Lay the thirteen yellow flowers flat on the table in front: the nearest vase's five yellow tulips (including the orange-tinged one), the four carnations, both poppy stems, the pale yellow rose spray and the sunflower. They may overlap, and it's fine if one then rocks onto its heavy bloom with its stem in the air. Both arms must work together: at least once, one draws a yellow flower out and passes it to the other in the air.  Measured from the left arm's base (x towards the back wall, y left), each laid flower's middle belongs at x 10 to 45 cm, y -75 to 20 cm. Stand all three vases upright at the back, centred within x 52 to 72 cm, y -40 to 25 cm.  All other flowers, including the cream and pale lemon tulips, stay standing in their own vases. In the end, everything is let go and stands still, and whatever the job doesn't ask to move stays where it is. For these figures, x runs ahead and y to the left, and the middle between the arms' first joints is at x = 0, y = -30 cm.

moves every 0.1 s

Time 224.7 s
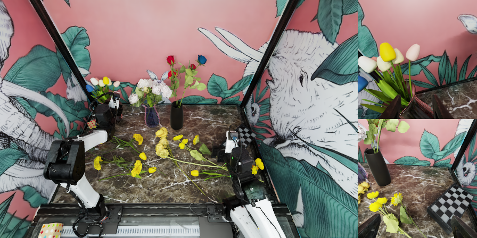C550 R552654341499535594600499501094 L406653414487502599589544511042

L477468515515485487500
L479470512514487489500
L482472512513488491500
L484476510511490492500
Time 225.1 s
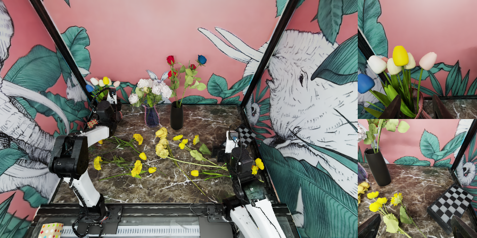C550 R552654341499535594600499501094 L402650418477496597591534523042

L485479508510491494500
L487480505509492495500
L488480505508493496500
L489480506508493496500
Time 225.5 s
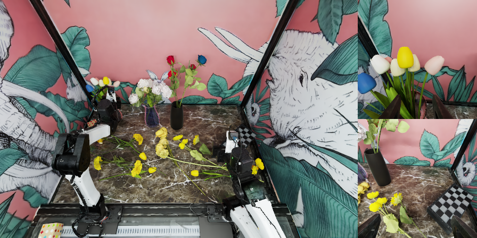C550 R552654341499535594600499501094 L400649420473494596592529528042

L489479507509492495500
L490482505508493496500
L491484502506494497500
L493485500506495499500
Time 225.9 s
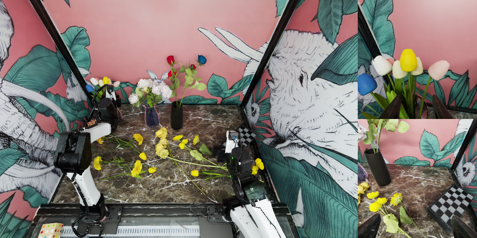C550 R552654341499535594600499501094 L399648422470493595592525531042

L494484500506496499500
L494484500505496500500
L495484500505497500500
L495486500505497500500
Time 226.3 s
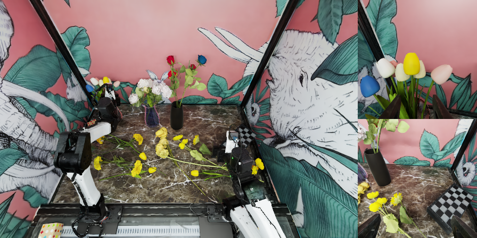C550 R552654341499535594600499501094 L398645422468491594591524534042

L497491500503498500500
L498496500
hold
hold
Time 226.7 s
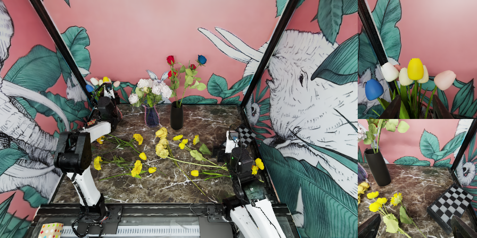C550 R552654341499535594600499501094 L397643422466488593591522536042

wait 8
L497498507
L494494513
L490492521
L490495524
